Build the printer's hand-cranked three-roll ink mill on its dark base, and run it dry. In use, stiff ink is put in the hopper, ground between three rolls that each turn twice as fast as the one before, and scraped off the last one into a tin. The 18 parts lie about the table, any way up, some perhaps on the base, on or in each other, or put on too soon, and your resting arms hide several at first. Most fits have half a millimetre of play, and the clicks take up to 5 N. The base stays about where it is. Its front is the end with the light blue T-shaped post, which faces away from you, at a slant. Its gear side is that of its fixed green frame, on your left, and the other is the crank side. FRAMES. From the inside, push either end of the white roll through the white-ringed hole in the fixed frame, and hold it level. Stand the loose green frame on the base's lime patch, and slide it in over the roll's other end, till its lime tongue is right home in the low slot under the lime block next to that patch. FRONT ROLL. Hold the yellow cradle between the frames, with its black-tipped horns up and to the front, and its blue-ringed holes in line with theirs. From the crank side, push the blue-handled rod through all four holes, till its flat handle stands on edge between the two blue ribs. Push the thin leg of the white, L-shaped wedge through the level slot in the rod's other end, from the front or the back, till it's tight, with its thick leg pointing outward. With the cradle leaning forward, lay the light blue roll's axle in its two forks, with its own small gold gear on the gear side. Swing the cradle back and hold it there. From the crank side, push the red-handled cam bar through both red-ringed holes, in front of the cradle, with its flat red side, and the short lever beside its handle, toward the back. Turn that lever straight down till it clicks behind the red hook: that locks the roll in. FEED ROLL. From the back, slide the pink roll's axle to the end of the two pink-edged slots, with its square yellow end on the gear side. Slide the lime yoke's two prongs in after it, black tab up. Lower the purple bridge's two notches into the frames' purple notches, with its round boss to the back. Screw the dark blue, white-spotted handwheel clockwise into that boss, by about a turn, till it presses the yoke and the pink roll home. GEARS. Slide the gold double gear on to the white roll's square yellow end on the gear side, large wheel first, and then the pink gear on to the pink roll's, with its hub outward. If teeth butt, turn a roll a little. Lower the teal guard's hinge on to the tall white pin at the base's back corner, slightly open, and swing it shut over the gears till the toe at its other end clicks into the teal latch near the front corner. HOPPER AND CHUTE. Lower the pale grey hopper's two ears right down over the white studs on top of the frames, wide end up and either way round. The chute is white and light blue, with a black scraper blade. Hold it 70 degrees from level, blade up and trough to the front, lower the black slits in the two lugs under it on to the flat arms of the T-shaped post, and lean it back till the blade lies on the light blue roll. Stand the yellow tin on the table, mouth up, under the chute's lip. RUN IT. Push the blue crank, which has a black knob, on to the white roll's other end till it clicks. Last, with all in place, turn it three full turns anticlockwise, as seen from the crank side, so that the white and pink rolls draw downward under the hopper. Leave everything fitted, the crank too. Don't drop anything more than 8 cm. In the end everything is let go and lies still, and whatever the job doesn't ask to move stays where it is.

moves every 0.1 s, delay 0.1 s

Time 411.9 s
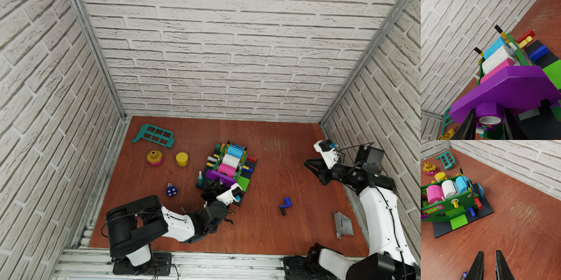C552 R591665353447554565577499563015 L513691346523518596563572471030

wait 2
L499502500
L499504500
L499506499
L499509499
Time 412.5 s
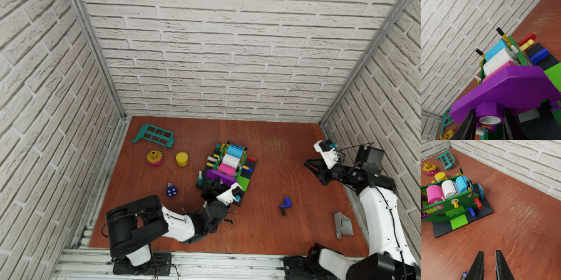C552 R591665353447554565577499563015 L514691346523517596564571471030

L499510499498499501490
L499510499
L499508500
L499507500
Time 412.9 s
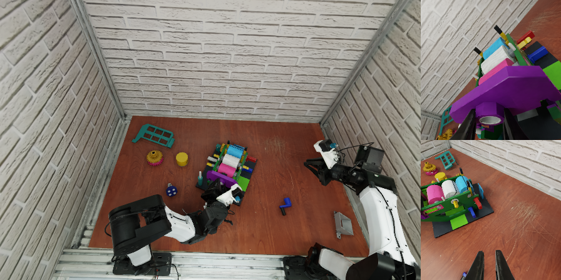C552 R591665353447554565577499563015 L514693345523518596564571471030

L499505500
L499503500
L499503500
L499503500
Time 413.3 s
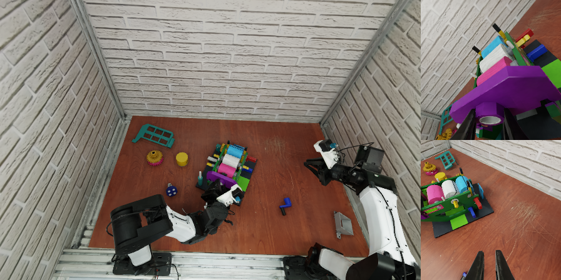C552 R591665353447554565577499563015 L514693345523518596564571471030

L499503500
L499502500
hold
hold
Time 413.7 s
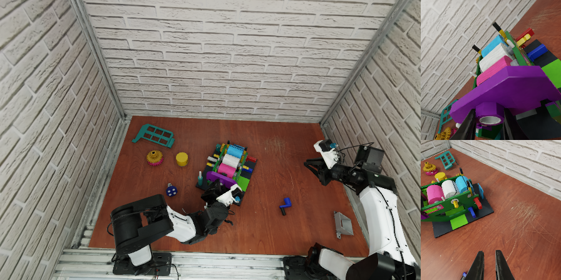C552 R591665353447554565577499563015 L513694345523518596565571471030

hold
hold
hold
hold
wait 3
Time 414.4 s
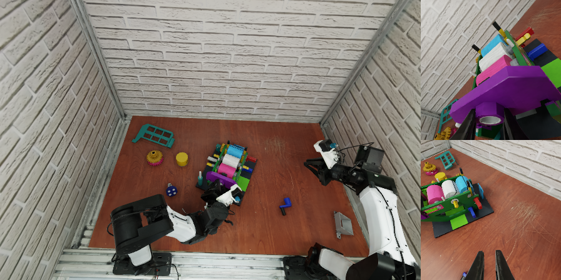C552 R591665353447554565577499563015 L513694345523519596564571471030

hold
L500502500
L500504500
L500506500
L500508500
L500507500
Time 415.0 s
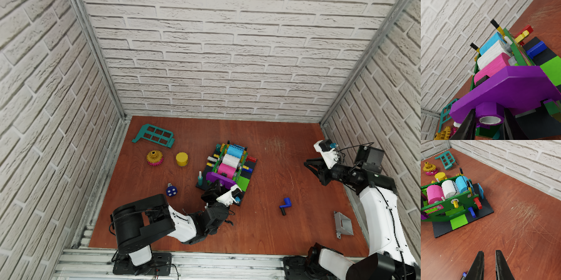C552 R591665353447554565577499563015 L513695345522520596563571471030

L500507500
L500509500
L500511500
L500513500
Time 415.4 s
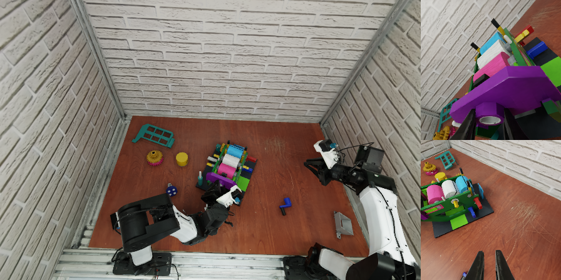C552 R591665353447554565577499563015 L513696345522518596564571472030

L500511500
L500508500
L500508500
L501508499
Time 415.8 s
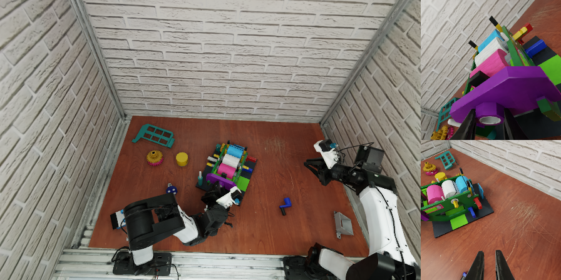C552 R591665353447554565577499563015 L513698345522517596565571473030

L501508499
L501508499
L500508500
L501507499498502501490
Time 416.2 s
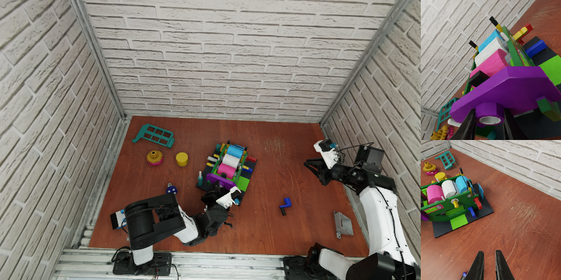C552 R591665353447554565577499563015 L513698345522517596565571473030

L501507499498502502490
L501507499498502502490
L501507499498502502490
L501507499
L501507499
L501506499
L501506499
L501506499498502502490
L501506499
L501501499
L500495499
L500490500498501502490
L500484500
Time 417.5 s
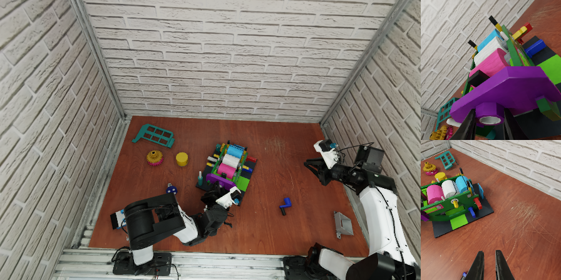C552 R591665353447554565577499563015 L513699345522519596565570471030

L500476500500499501490
L499471501
L499471501503498499490
L500472501504498498490
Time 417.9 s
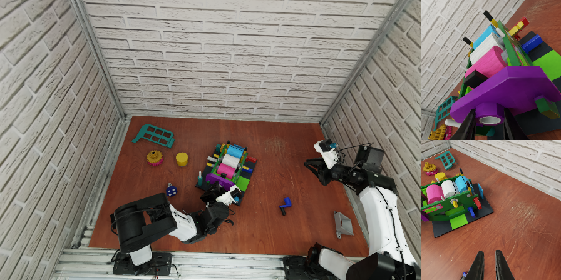C552 R591665353447554565577499563015 L513699346522525594563570467030

L501472501505499498490
L502472501506499498490
L502472501506499497490
L502472501506499497490
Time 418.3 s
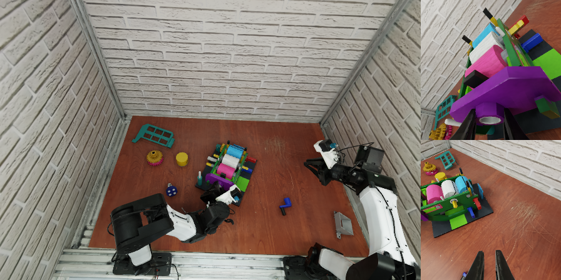C552 R591665353447554565577499563015 L512699345522526594562570466030

L502472501507499497490
L502472501507499497490
L503472501507499497490
L503473502507499497490
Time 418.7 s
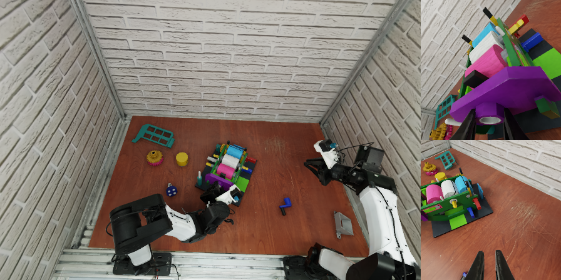C552 R591665353447554565577499563015 L512699345522527594562571466030

L503473502507499496490
L504474502507499496490
L504474502507499496490
L504476503507499495490
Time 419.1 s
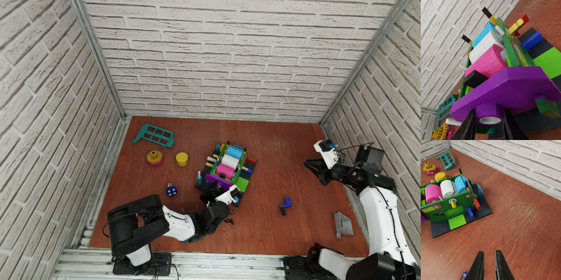C552 R591665353447554565577499563015 L512698345522527594561572465030

L504478504506498495490
L505481505504498487490
L505483505503497483490
L505483505502497482490
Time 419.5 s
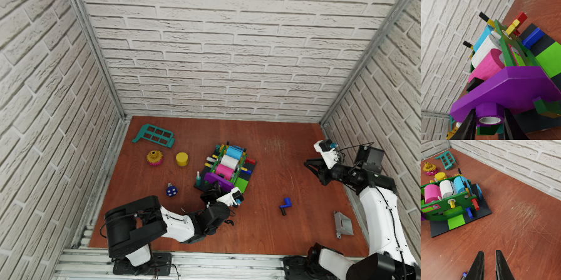C552 R591665353447554565577499563015 L512696344521526594551580467030

L505484505502497482490
L505484505502497482490
L505484505502497483490
L505484505502497483490
L505484505502497483490
L505484505502498484490
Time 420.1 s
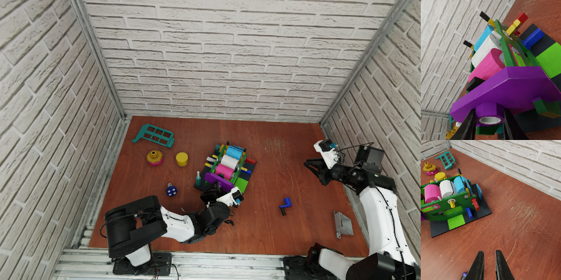C552 R591665353447554565577499563015 L511696344521526594552579467030

L505484504502498486490
L505485503503499488490
L504491502502500493490
L499516499498502506490
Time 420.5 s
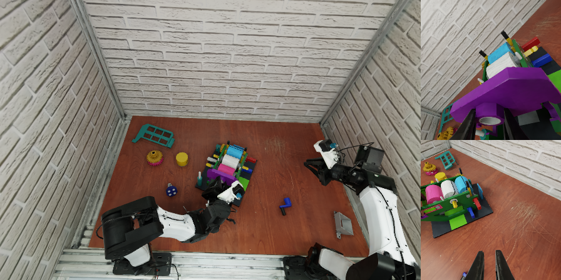C552 R591665353447554565577499563015 L514686346521515597571565474030

L495535497495504517490
L491554493491505527490
L492557493490505529490
L494551493491504527490
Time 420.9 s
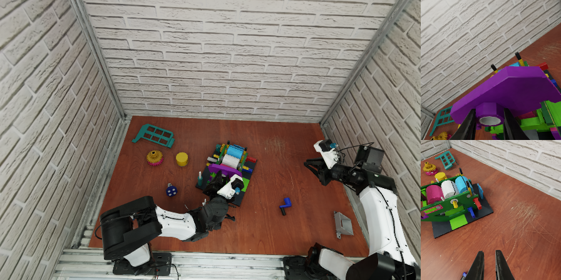C552 R591665353447554565577499563015 L515680347521508597579557478030

L495541495492504523490
L500500500500500500490
L500500500500500500490
hold
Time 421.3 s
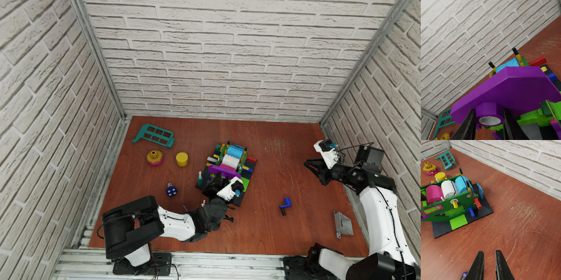C552 R591665353447554565577499563015 L515681347522508597577560477030

hold
hold
hold
L499509499498500506490
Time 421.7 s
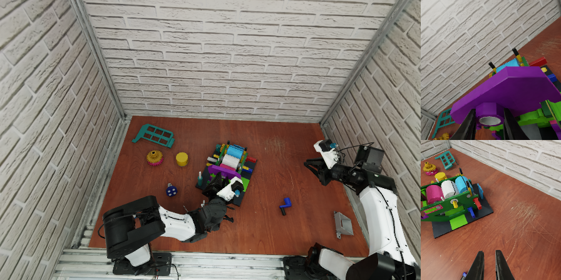C552 R591665353447554565577499563015 L515681347523508597577560478030

L498517497496501510490
L497524496495502514490
L496529495494502516490
L495532494493502517490
L494536494493502518490
L494538493492502519490
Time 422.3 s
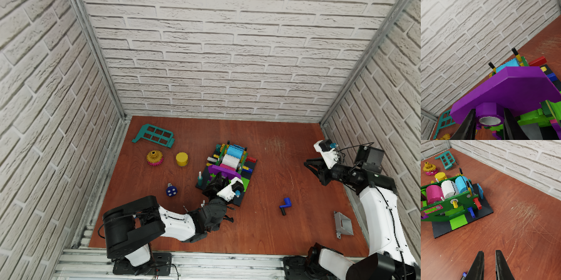C552 R591665353447554565577499563015 L515681347523508597576561477030

L494540493492502519490
L493542494492502519490
L493545494492502519490
L493547494492502519490
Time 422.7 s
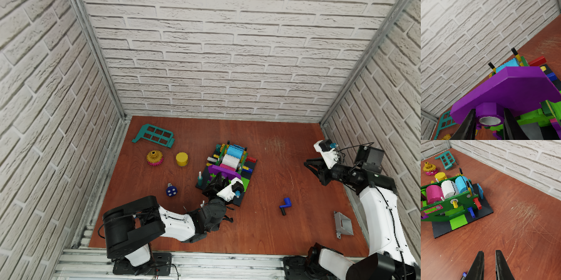C552 R591665353447554565577499563015 L515681347523507597575562477030

L494549494492501519490
L494549494491501519490
L494549494490502520490
L494549494490502521490
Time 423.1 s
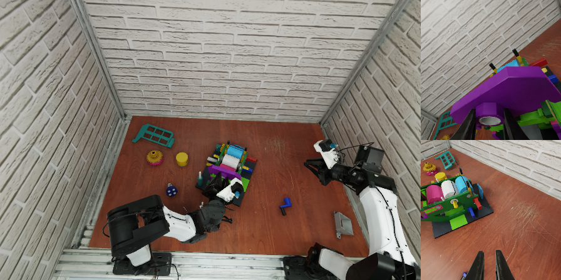C552 R591665353447554565577499563015 L515681347523505597577560479030

L494549493490502521490
L494549493490502521490
L494549494489502521490
L494549494489502522490
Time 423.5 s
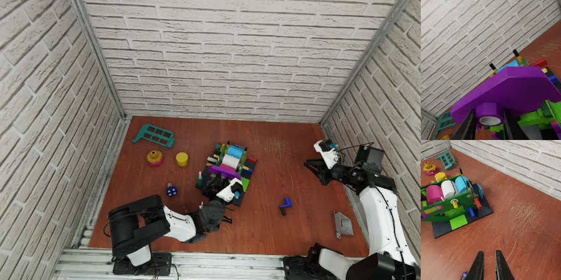C552 R591665353447554565577499563015 L515681347523505597577560479030

L494549494489502522490
L494549494489502522490
L494549494489502522490
L494549494489502522490
L494549494489502522490
L494549494489502522490
L500500500500500500490
hold
L500502500
L500503500
L499501497
L498498495498500503490
L496499494497501507490
L495499493495501511490
L494499494494501513490
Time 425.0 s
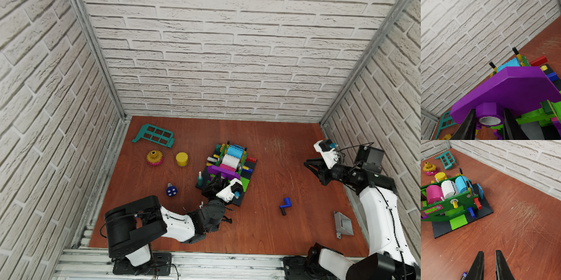C552 R591665353447554565577499563015 L514682346523507597575563478030

L496498494494501513490
L498501495495501511490
L501503497496501509490
L503506499498501505490
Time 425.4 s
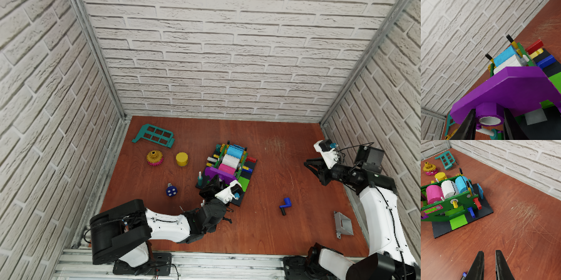C552 R591665353447554565577499563015 L512684345523517596565571472030

L504506500
L504504501
L504504501
L502501501502500496490
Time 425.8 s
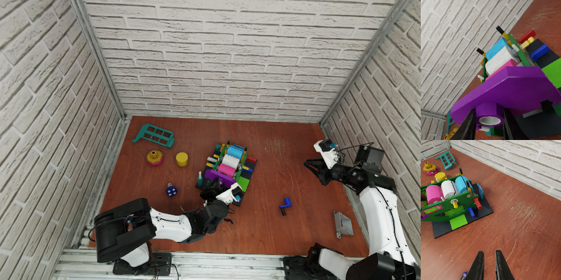C552 R591665353447554565577499563015 L512689344523521595560574469030

L502500501502499495490
L502500501502499496490
L502499501502499496490
L501501501502499496490
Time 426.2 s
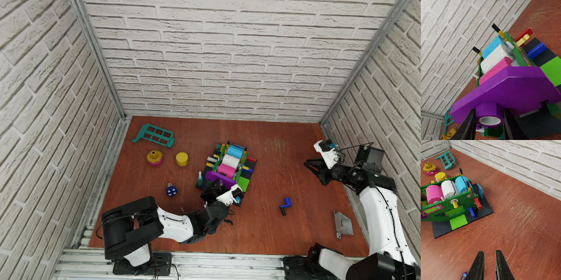C552 R591665353447554565577499563015 L513692344524521595560574469030

L500499500502499496490
L500497500502499496490
L500494500502499496490
L500494500502499497490
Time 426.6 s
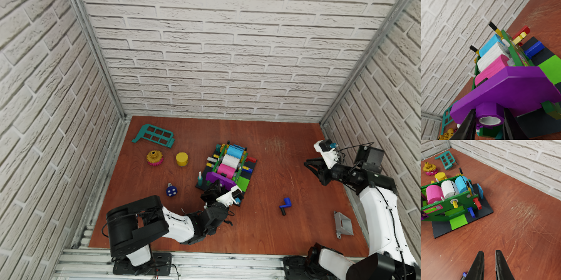C552 R591665353447554565577499563015 L513694344524521595560573469030

L500494500502499497490
L500494500502499497490
L500494501502499498490
L499496501
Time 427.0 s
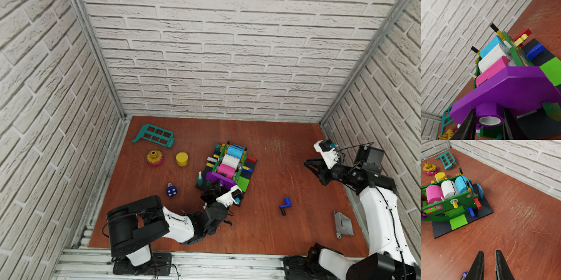C552 R591665353447554565577499563015 L513693344525519595562572469030

L499497501
hold
hold
hold
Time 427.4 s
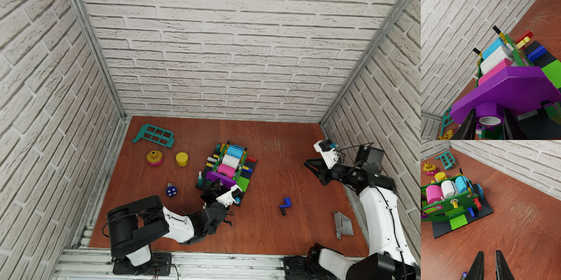C552 R591665353447554565577499563015 L513692345524518595563572470030

hold
hold
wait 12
L501503500500500499490
L501506501500499498490
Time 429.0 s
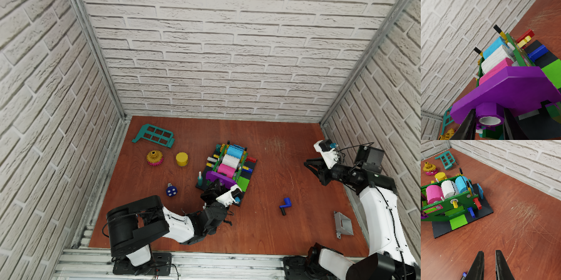C552 R591665353447554565577499563015 L513692345524518595562572471030

L501507501
L500506501501499497490
L500503501501499496490
L500504500501500496490
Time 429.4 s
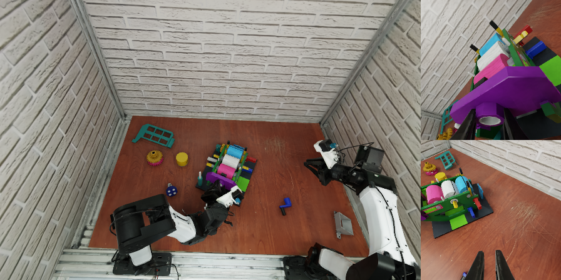C552 R591665353447554565577499563015 L513695345523519596562573471030

L500505500501500496490
L500506499501501497490
L500508499
L501511499
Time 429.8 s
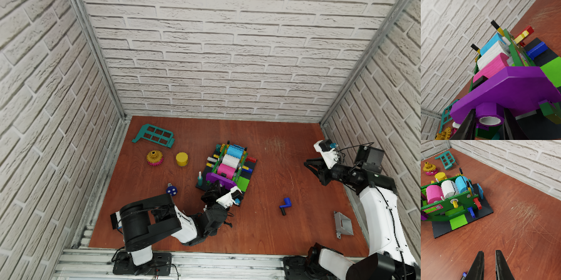C552 R591665353447554565577499563015 L513696345522516596564572473030

L501513499
L499513499498501501490
L499511499497501501490
L499513498496502502490
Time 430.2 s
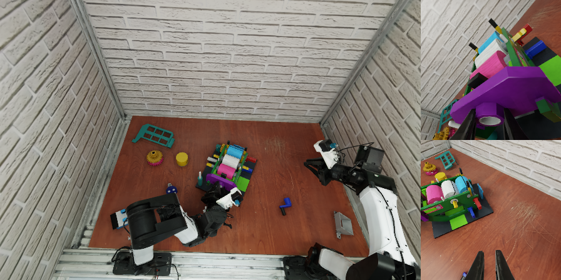C552 R591665353447554565577499563015 L513698345523516596564572473030

L499513498496502502490
L499513498497502502490
L498513498497501502490
L498513499497501502490
L499513499496502503490
L499513498496502503490
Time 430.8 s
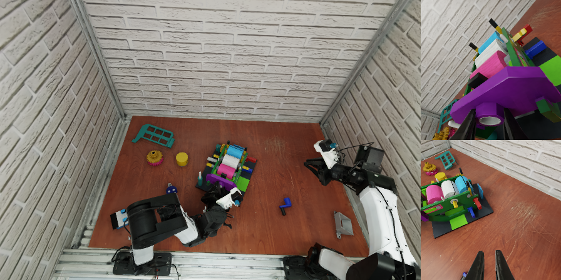C552 R591665353447554565577499563015 L513698345523515596564572473030

L499513498496502503490
L498513499496501503490
L498513499496501503490
L498513499496501503490
L499513498496502503490
L499513498496502503490
L498513499496502503490
L499505499498500501490
L500498500500499499490
L501499500500500499520
L501499500500500499520
L501499500500500499515
hold
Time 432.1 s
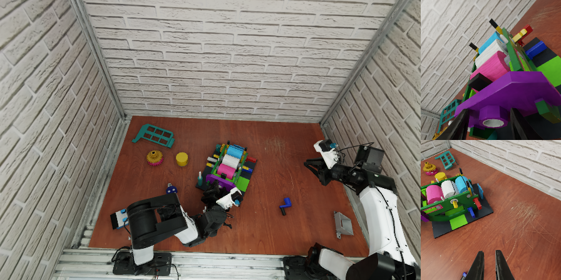C552 R591665353447554565577499563015 L513698345522515596564572474048

hold
hold
L497498486
L494496472
L493488464499500500500
